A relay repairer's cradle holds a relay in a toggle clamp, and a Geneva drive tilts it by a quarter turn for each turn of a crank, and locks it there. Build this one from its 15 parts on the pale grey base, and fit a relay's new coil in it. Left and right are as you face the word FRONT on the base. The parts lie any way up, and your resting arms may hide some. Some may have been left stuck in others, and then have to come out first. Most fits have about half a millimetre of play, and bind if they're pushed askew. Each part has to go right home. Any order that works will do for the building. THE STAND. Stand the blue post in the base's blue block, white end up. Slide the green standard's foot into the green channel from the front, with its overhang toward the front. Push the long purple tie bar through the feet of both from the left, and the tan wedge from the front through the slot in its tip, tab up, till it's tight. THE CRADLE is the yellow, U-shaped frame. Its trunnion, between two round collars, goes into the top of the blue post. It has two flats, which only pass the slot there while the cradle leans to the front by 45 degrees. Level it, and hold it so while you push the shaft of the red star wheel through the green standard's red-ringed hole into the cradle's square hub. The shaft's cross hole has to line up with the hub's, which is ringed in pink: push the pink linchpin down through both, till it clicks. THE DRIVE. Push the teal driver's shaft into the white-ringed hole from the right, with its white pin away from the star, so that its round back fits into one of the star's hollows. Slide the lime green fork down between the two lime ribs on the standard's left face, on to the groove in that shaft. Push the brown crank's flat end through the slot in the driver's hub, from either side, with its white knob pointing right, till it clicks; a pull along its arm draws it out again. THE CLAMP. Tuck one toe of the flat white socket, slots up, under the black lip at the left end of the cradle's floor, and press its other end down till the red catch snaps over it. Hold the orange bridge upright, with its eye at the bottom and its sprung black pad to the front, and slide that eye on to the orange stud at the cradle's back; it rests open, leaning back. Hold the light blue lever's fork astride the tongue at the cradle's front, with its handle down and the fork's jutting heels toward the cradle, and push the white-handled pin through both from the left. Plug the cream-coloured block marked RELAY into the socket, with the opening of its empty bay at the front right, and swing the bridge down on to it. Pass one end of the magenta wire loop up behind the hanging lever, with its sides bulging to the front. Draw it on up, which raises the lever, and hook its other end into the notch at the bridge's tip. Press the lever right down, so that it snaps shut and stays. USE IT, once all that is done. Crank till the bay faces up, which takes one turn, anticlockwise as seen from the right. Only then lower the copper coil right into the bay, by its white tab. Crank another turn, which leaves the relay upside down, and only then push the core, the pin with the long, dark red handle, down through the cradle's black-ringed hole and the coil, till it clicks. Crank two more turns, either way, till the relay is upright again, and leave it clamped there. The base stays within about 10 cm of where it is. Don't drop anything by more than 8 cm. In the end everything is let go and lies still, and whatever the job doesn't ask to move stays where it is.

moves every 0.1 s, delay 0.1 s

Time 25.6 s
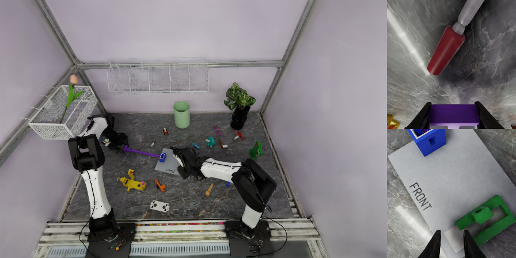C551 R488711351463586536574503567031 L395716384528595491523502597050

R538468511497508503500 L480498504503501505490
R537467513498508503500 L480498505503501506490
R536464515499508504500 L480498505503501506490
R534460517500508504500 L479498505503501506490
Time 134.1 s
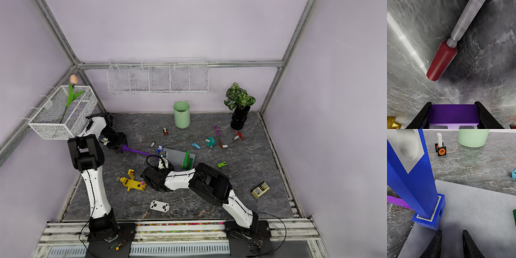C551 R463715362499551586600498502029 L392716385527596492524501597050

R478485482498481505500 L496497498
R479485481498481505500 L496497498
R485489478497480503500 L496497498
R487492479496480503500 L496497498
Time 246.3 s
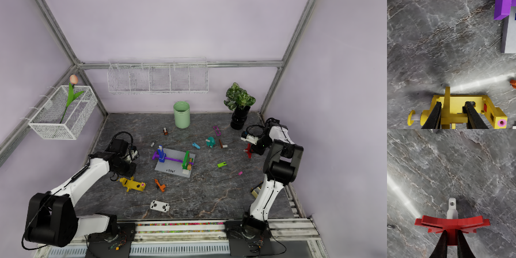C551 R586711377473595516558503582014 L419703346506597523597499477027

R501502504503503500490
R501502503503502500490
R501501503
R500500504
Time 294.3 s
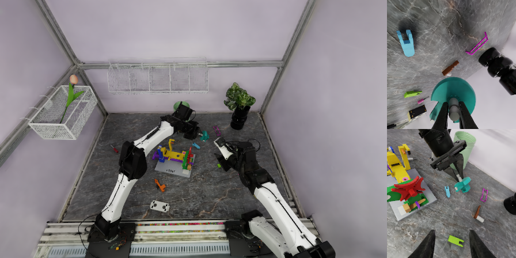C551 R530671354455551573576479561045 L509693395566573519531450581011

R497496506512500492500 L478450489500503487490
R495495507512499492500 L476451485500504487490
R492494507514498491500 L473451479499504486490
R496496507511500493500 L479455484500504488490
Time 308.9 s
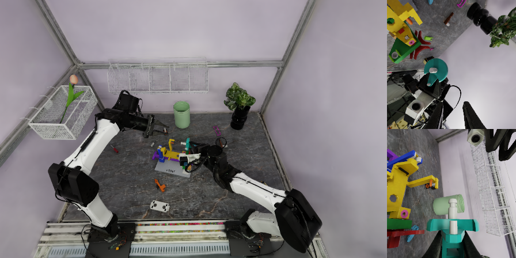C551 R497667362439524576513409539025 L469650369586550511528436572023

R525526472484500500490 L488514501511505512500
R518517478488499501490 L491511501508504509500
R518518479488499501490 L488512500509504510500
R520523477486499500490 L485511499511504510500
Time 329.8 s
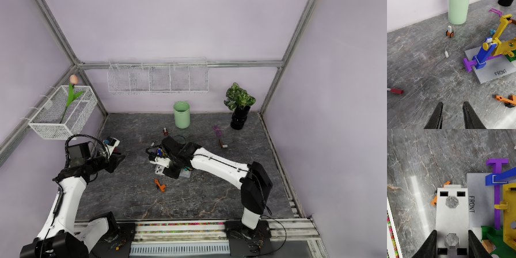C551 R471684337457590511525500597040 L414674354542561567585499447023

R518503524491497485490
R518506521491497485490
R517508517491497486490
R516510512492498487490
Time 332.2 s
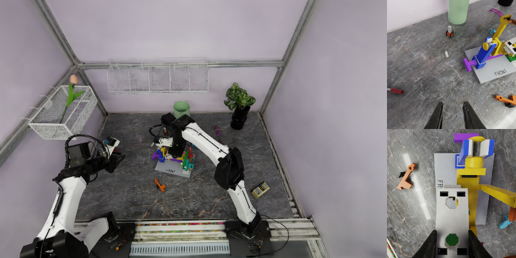C551 R478684358479598501524504597040 L414674354542561567585499447023

hold
R499498500
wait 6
R500501504
R500502508500500502490
R500503510
R501507512
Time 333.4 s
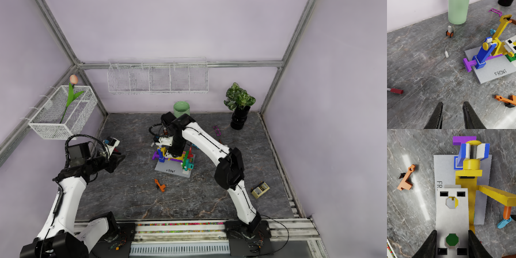C551 R478683359478598503525503597040 L414674354542561567585499447023

R499507509
R498507507498499502490
R498507506497499502490
R498506506498499502490
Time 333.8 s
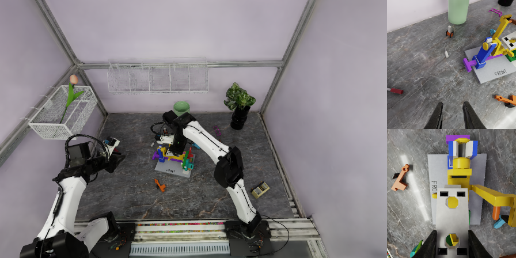C551 R479684362478598503525503597040 L414674354542561567585499447023

R499507506497499502490
R500508505497499501490
R499508504497499501490
R499507502497499501490
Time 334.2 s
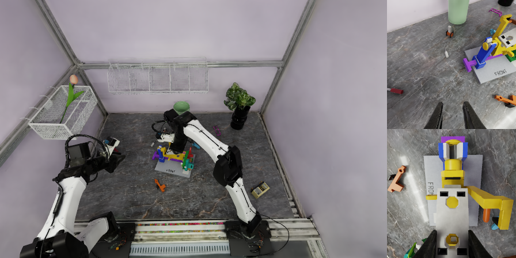C551 R479685364477597503526503597040 L414674354542561567585499447023

R499506499497499501490
R498505498497498502490
R498504498498499502490
R498504499
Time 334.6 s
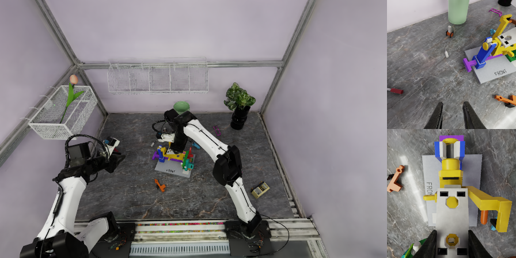C551 R480685365477597503525503597040 L414674354542561567585499447023

R498505499
R499504499
R499504500
R499502500
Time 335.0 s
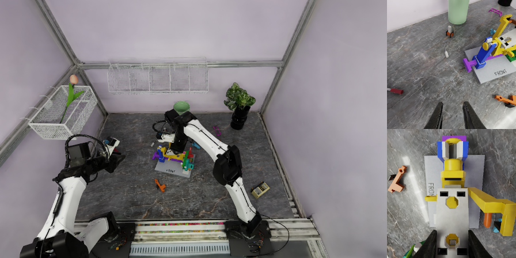C551 R479686364476597501525505597040 L414674354542561567585499447023

hold
hold
hold
hold
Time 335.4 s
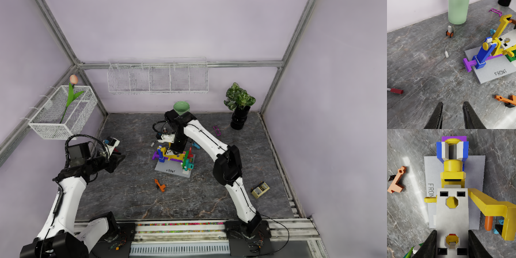C551 R479687364476597501525505597040 L414674354542561567585499447023

hold
R500501501
R499503502
R498505501501499500490
R497506500
R498506499
R498502500
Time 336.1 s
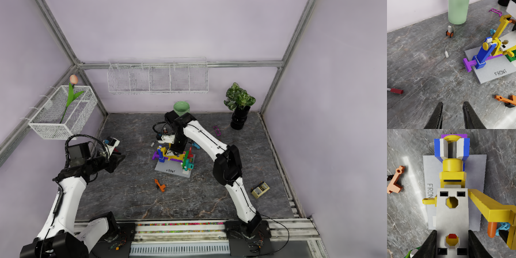C551 R479689365476597500525506597040 L414674354542561567585499447023

hold
R499497500
R499496500
R499496500
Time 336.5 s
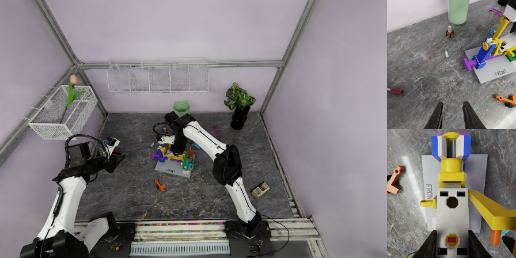C551 R479690365476597500524506597040 L414674354542561567585499447023

R500496500
R501496500
R501496500
R501496500
R501496500
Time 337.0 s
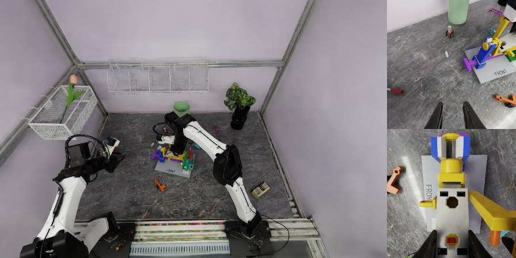C551 R479690365476597500524506597040 L414674354542561567585499447023

R501496500
R501496500
R501497500
hold
hold
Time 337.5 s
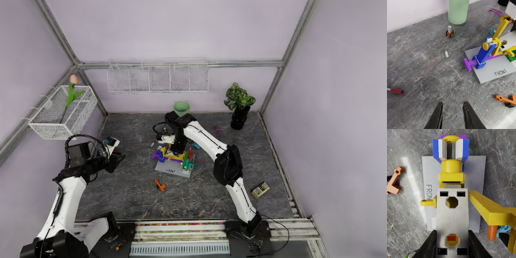C551 R479689365476597501524505597040 L414674354542561567585499447023

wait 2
R498501499
R496500498
R495501498499500500490
R494501498
R492502498498500500490
R491503498
R493506498
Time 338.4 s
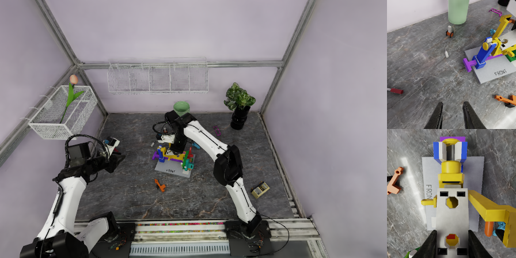C551 R478688365475597502524504597040 L414674354542561567585499447023

R495511498497500498490
R496513497496500497490
R496513498496500497490
R496514499497500498490
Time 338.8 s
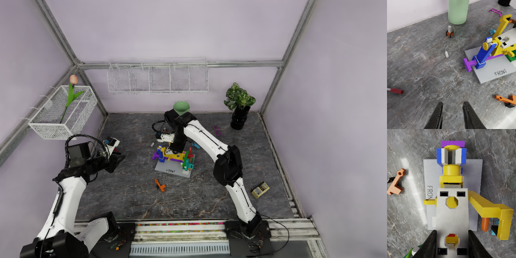C551 R478686365475597503524503597040 L414674354542561567585499447023

R496516498497500498490
R496515498497500498490
R497511498498501498490
R498507499
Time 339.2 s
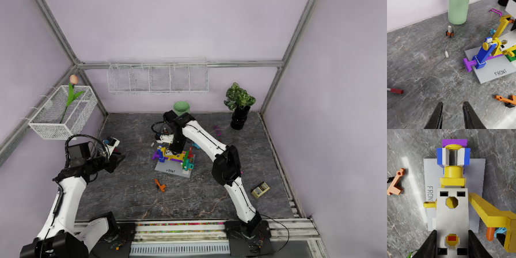C551 R477688365476597501523504597040 L414674354542561567585499447023

R499506499
R499506500
R499506500
R499506500
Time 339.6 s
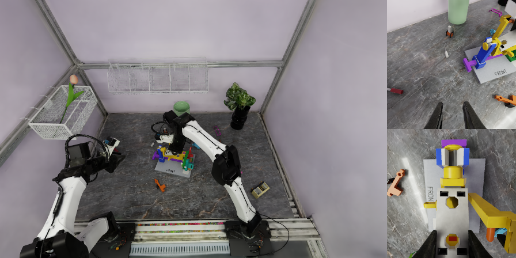C551 R477688365476597501525505597040 L414674354542561567585499447023

R500506500
R500505500
R500505500
R500505500
R501505499
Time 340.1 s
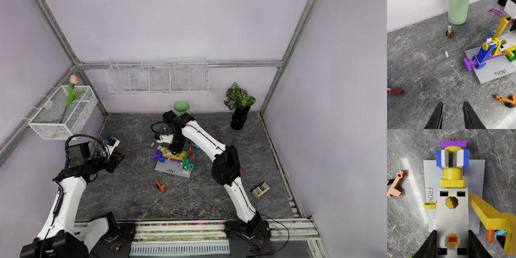C551 R477688365476597502525505597040 L414674354542561567585499447023

R501505499
R505503500
R508500501
R510500501
R512500500
R511502501500500499490
R511504502501500499490
R511505502
R512506501
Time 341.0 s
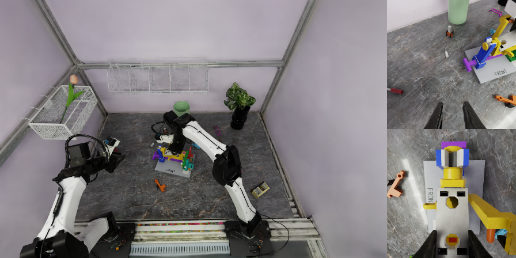C551 R477688365474597502525505597040 L414674354542561567585499447023

R509505500
R506504499
R506504499499499497490
R505504499498500497490
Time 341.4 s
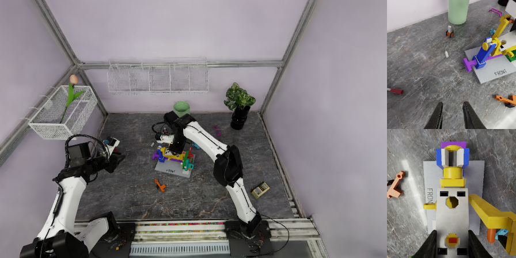C551 R477689365474596503525504597040 L414674354542561567585499447023

R504505499498500497490
R504505499498500497490
R504505499499499497490
R504505499
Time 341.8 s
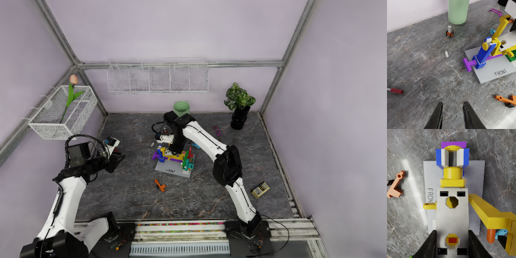C551 R477689365474597502525504597040 L414674354542561567585499447023

R504505499
R504505499
R504505499
R504505499
R504505499
R504505499
R504505499
R504505499
R504505499
R504505499
R502504500
R500502500500500498490
R500504500500499497490
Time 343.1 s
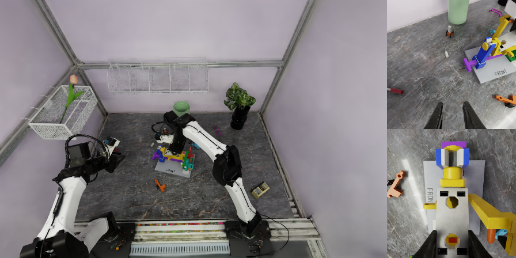C551 R477689365474597502525505597040 L414674354542561567585499447023

R500505500500499497490
R500507500500499497490
R500508500500499497490
R501508501500499497490
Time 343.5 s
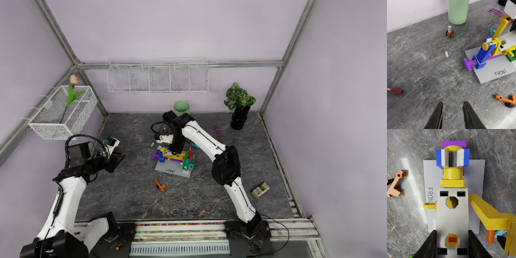C551 R477688365476597502524504597040 L414674354542561567585499447023

R501508501499499497490
R501508501
R501508500
R501509500
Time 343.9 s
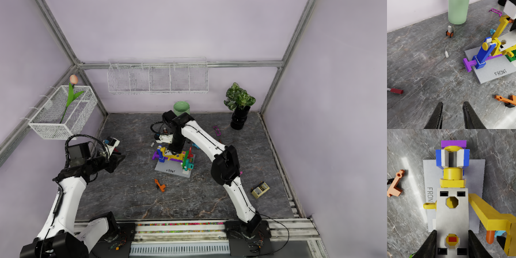C551 R477688365476597502524504597040 L414674354542561567585499447023

R501509500
R501509500
R501509501
R501509501
R501509500
R501509500
R501509501
R501509501
R501509500
R501509500
R504504501
R506500501500500499490
R508500500
R509500500500499498490
R511500500
R512500500
R512502501501500498490
